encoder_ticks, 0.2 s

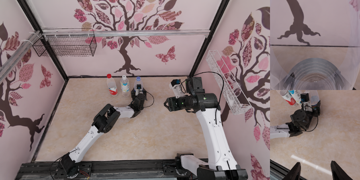R joints 2 66 81 -73 -20 -8, 255 -239 287, 49 36 -79, 32 -92 -22, 57. L joints -46 155 108 38 -46 -7, 544 -84 66, 100 0 -10, 1 -100 2, 66. Camera -141 -46 881, 64 -1 -77, -2 -100 -1
2072,2798,2968,1221,1818,1961,57,1521,3811,3273,2485,1527,1965,66

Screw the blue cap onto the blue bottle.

2072,2798,2968,1221,1818,1961,58,1521,3813,3274,2477,1528,1965,79
